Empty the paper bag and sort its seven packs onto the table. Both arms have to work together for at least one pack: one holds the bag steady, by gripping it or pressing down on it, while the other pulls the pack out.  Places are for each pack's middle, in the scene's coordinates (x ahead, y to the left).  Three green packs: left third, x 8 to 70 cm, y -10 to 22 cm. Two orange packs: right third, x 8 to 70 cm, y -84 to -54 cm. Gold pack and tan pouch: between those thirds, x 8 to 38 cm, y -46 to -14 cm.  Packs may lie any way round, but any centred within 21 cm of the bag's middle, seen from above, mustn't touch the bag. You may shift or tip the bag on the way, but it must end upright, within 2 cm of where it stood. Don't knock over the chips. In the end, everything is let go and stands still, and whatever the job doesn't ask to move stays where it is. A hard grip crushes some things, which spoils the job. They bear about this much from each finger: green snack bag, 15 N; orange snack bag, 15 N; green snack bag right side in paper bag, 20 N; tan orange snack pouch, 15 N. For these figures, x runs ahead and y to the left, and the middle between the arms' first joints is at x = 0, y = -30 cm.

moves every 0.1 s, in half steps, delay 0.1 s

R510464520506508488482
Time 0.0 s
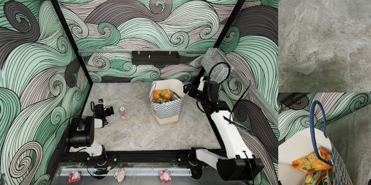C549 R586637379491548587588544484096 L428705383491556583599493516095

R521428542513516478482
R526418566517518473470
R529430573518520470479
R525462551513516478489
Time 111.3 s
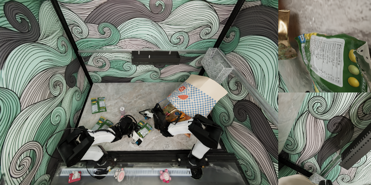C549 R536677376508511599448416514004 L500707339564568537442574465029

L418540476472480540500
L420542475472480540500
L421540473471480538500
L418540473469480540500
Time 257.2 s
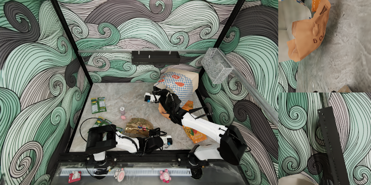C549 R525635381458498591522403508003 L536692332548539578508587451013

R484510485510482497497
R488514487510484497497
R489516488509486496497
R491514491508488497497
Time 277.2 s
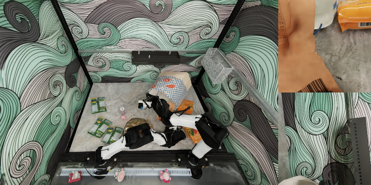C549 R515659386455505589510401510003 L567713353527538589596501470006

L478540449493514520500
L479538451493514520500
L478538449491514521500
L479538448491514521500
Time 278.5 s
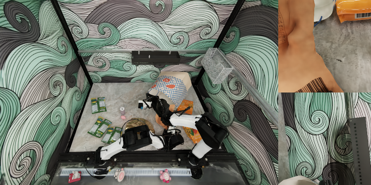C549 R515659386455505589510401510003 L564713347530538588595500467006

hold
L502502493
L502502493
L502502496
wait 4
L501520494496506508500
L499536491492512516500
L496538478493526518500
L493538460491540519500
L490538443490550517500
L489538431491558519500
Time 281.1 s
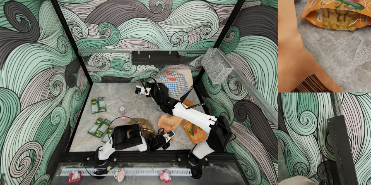C549 R513631390462514591522405523003 L560713325579542545548503412006

R553428525482518513497 L485492479496512515500
R550434521479514513498 L488480487498508511500
R546446519478510511497 L491468491499504508500
R545454517477510509497 L496454498
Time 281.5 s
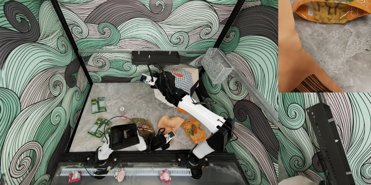C549 R522615395469516594534410527003 L559713322578549539542504409006

R543466515476508508497 L502440503
R539474513476506508497 L509428506504498495500
R543474508476506508497 L517414510506498491500
R547470503477506509497 L522400513507498485500
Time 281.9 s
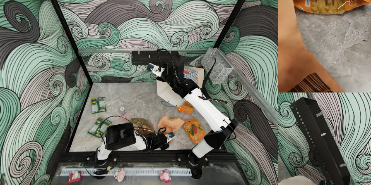C549 R531603396471521593542415532003 L556713321574556536540505409006

R546468499478506511497 L529386516507496480500
R553468498484510519497 L531372522506496481500
R556470499487514527497 L530364528505494484500
R555476504492516536497 L524364540500490497500
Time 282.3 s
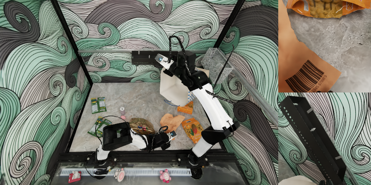C549 R540593395473524593552422535003 L558708320573559534539505408006

R554472505498518541497 L518368549496486508500
R552470507501520546497 L509384560490480517505
R554462503504520549497 L496404562485478523505
R557454500509522553497 L484432556480476527509
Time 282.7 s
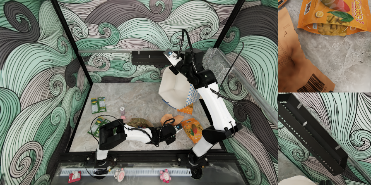C549 R549591397478524595569435533003 L562694326567566534542504410008

R557452500511522556497 L481460551477476529506
R557452500513522555497 L481488549475474530508
R557450500516522555497 L478502548475474533505
R558452502517520557497 L478498551475472530508
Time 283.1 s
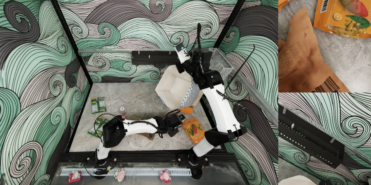C549 R559588397485520597586455523003 L562689334552580531551500414018

R556454502517520557497 L482486553477472529506
R552460504516518555497 L483480552477472527508
R545466507515516551497 L481482546480474524506
R535474507513512542497 L476486535485480521500
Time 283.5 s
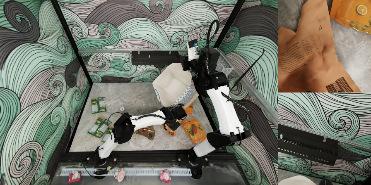C549 R569586397491515598597478512003 L562690341535591524561498420028

R527480510513510535497 L474488519491486514500
R519482509513508528497 L481484511498490507500
R516482508512508523497 L490478510503494500500
R516480505511508519497 L502472516506494495500
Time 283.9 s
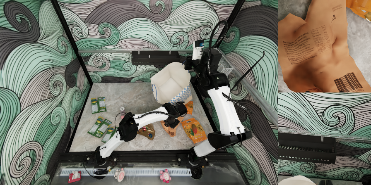C549 R573588399495515599600493506003 L558692343523596517565498424030

R516478505513508518497 L509470519509494491500
R519480506512508516497 L513468521510494490500
R518482507510508517497 L510474517509496491500
R512478503511506512497 L510476517509496491500
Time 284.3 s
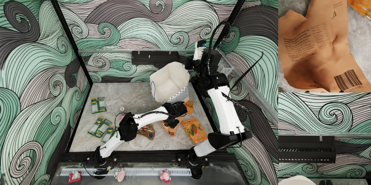C549 R575589400497515599600501503003 L557691342523596517566498425030

R507476502511504509497 L506480515508498494500
R504478502511502505497 L504484512506498495500
R504476502512502503497 L503484508505500496500
R504476502511502502497 L502488503
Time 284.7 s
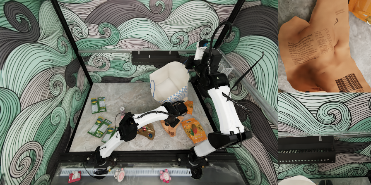C549 R576589400498515599600504502003 L558690344524595520567499425030

R503476500511502502497 L503488500
R503478500511502502497 L502490499
R503484500508502501497 L502492499
R502488499 L499494498
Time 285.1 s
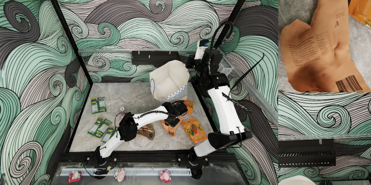C549 R576587401497512599600505502003 L559690345525595521567499426030

R503492498 L499496498
R503496498 L499496498
L498496497
L499496498
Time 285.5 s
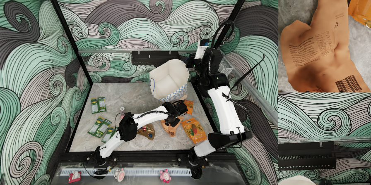C549 R576586401497510599600505502004 L559689345525595521567499426030

L499496498
L499496498
L499496498
L499496498
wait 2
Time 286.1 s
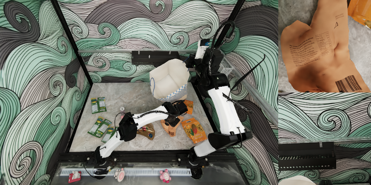C549 R576586401497510599600505502004 L559689345525594521567498426030

hold
hold
L508508521505512494500
L517516544512522489500
L524530557514528485500
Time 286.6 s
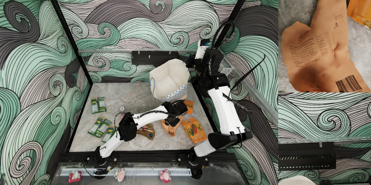C549 R576586401497510599600505502004 L559689346527594521565499424030

L528540559513530483500
L528536539509524486500
L530536520506518488500
L529536509504512492500
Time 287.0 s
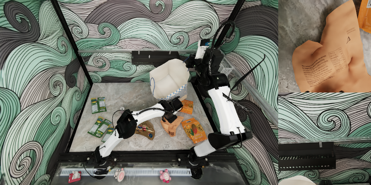C549 R576586401498510599600505502004 L560693355534591524557501418030

L522542503501508494500
L516542501
L512550499
L510552497
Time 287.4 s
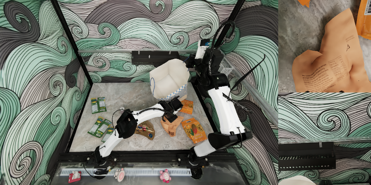C549 R576586401498510599600505502003 L562693356537589525554501416030

L512556496
L510560497
L510562497
L508564497
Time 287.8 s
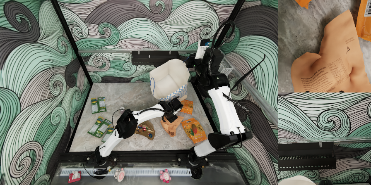C549 R576586401498510599600505502003 L563694357539589526554501416030

L508562494495502504500
L506560495495502504500
L506558495494502505500
L504558495494502505500
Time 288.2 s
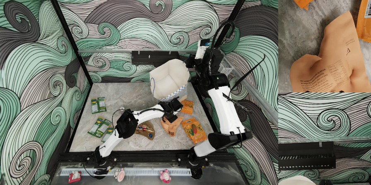C549 R576586401498510599600505502003 L563695357539588526554501416030

L505556494494502505500
L505558494494502505500
L504554495494502505500
L499544496496500505500
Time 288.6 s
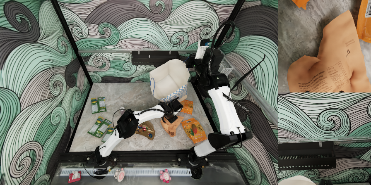C549 R576586401498510599600505502003 L564698357539589525553500415030

L500520497
hold
L502490503
L502490503
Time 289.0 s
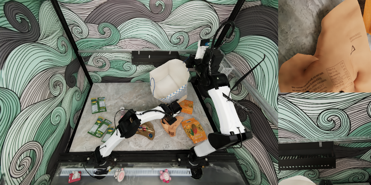C549 R576586401498510599600505502003 L563703356537590523553500415030

L501492502
L498492501
L498492501
L498492501
L500494500
L500492500
L500492500
L500494500
L500494500
L500494500
L500494500
L500494500
L500494500
L500500500
L500506500
L500510500
L500516500
L498520501
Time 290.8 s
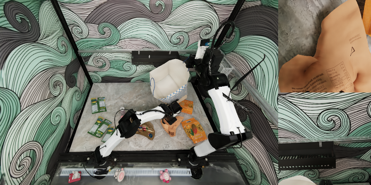C549 R576586401498510599600505502003 L563703356538590523553500415030

L500524500
L500526500
L500526500
L500528500
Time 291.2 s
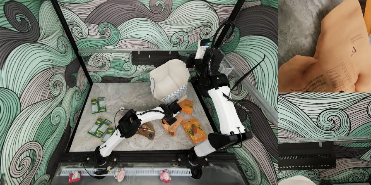C549 R576586401498510599600505502003 L563705356538590523553500415030

L498530501
L501530502
L500532500
L498536501
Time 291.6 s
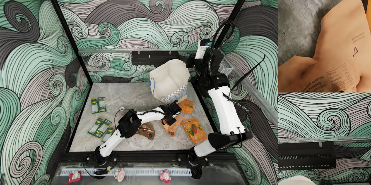C549 R576586401498510599600505502003 L563706356538589524553500415030

L497538500
L497538500
L497540500
L498542501
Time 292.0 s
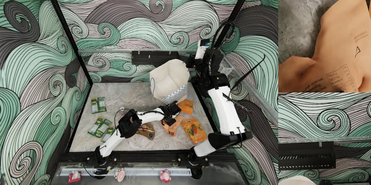C549 R576586401498510599600505502003 L563708356539589524553500415030

L498542501
L497544500
L497550500
L496552498
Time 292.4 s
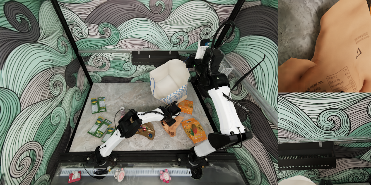C549 R576586401498510599600505502003 L564709356539589524553500415030

L496554498
L494558499496500505500
L493560498496500505500
L493560498495500506500
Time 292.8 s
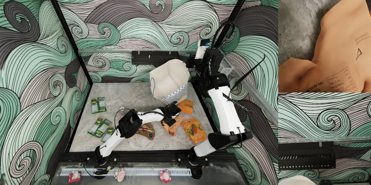C549 R576586401498510599600505502003 L564710357541588525553499415030

L492558496496500508500
L491558494496500508500
L491556494496500508500
L489556495496500508500
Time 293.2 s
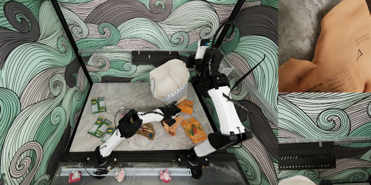C549 R576586401498510599600505502003 L565710357541588525553499415030

L489554495494500509500
L487552492493500510500
L500500500500500500500
L500500500
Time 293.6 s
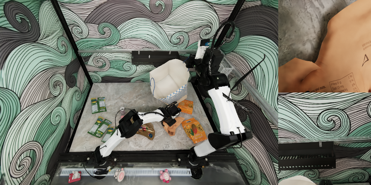C549 R576586400498510599600505502003 L565711358542587527554500416030

L499500498
hold
L496516495495502506500
L493532490489502513500
L486532473491518511500
L475532456492532513500
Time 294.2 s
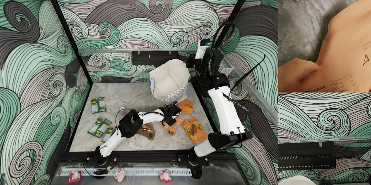C549 R576586400498510599600505502003 L566711358542587527554500416030

L464534437492544513500
L458532422489552513500
L458528405486560515500
L461522392483564515500
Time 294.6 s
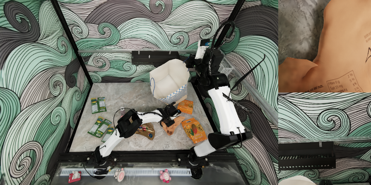C549 R576586400498510599600505502003 L564712356545586524541504409030

L459518389485566516500
L457518387486566518500
L455518387487564519500
L450518391487562519500
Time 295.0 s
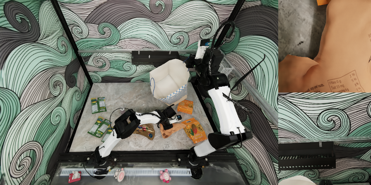C549 R576586400498510599600505502003 L562712346549587510513504401030

L453518408487548519500
L449520416487540519500
L448520422487534519500
L444520420485532521500
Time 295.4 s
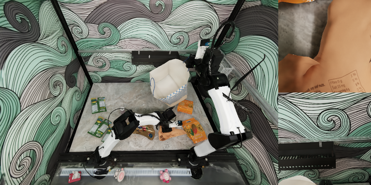C549 R576586400498510599600505502003 L560712340549587503496505400030

L449520431485526521500
L450520435485522521500
L450520435485520521500
L446520433485520521500
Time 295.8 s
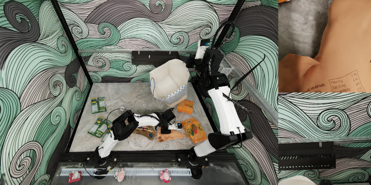C549 R576586400498510599600505502003 L559713336548588500488506401030

L446520433485520521500
L447520435485520521500
L446520436487520522500
L449520441487518522500
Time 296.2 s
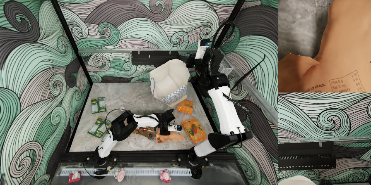C549 R576586400498510599600505502003 L557712334547588497483506402030

L451520447485514521500
L453520450485512521500
L453520453485510521500
L453520453485510521500
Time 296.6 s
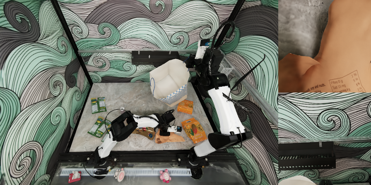C549 R576586400498510599600505502003 L557713332547588496480507402030

L500500500500500500500
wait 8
L492512496
L486524491
L475524486
L463522480
L452520475498500507500
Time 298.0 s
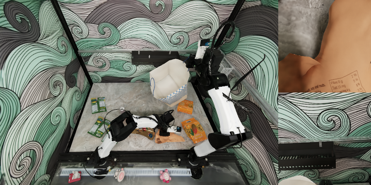C549 R576586400498510599600505502003 L557713332550586498480509402030

L440522469495500511500
L446522473493500515500
L446522473492502516500
L448522473492502516500
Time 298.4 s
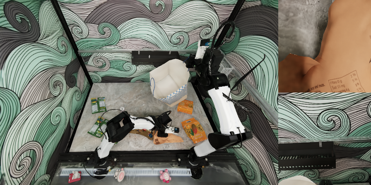C549 R576586400498510599600505502003 L554712331553585499480511403030

L444520471492502516500
L448518473492500516500
L452518475493500515500
L455516476492500513500
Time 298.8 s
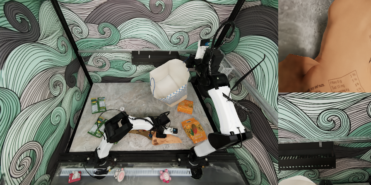C549 R576586400498510599600505502003 L551712329552586499480511403030

L452516475492500513500
L451514474492502513500
L455514476494502512500
L460514479494502512500
